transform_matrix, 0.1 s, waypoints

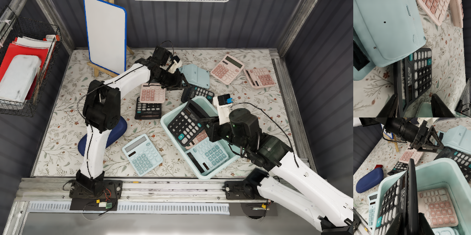R 203 -112 210, 62 60 -51, 44 -80 -41, 17. L 440 -42 86, 10 -71 -70, -28 -69 67, 41. Camera -126 -18 870, 46 1 -89, 1 -100 0
right matrix: 0.652 0.437 0.620 0.203 -0.033 -0.800 0.599 -0.112 0.758 -0.411 -0.507 0.210; gripper: 0.017
left matrix: 0.956 -0.277 0.095 0.440 -0.128 -0.690 -0.712 -0.042 0.263 0.669 -0.695 0.086; gripper: 0.041

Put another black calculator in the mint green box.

right matrix: 0.610 0.432 0.664 0.214 -0.054 -0.813 0.579 -0.111 0.790 -0.390 -0.473 0.144; gripper: 0.000
left matrix: 0.963 -0.253 0.094 0.445 -0.115 -0.701 -0.703 -0.075 0.244 0.666 -0.705 0.042
